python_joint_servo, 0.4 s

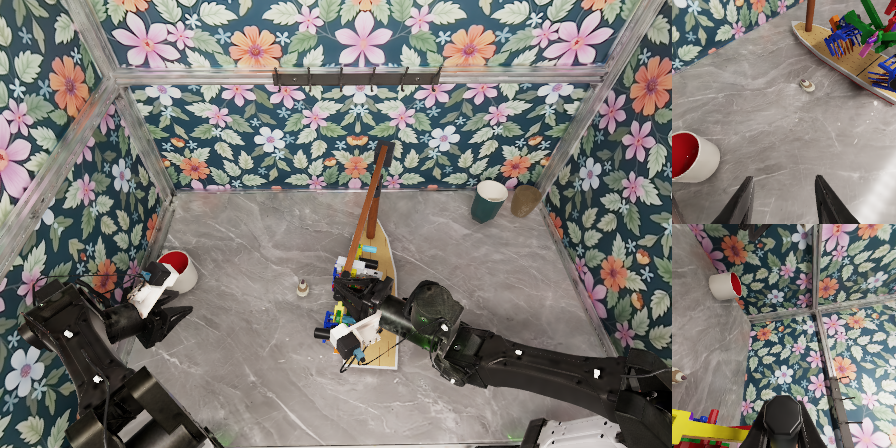R joints 54 79 42 35 -4 -81, 257 58 263, 53 84 -6, 17 -4 98, 18. L joints 48 78 65 -75 57 92, 254 372 213, 61 -55 -57, -70 -71 -5, 45. Camera -107 72 900, 63 -1 -78, -1 -100 0
right.servo_j([0.938, 1.383, 0.727, 0.606, -0.074, -1.410])
right.gripper.move(0.018)
left.servo_j([0.834, 1.359, 1.131, -1.304, 0.988, 1.600])
left.gripper.move(0.045)

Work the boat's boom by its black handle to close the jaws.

right.servo_j([1.069, 1.613, 0.951, 0.617, 0.234, -1.379])
right.gripper.move(0.005)
left.servo_j([0.832, 1.374, 1.127, -1.355, 0.976, 1.626])
left.gripper.move(0.046)
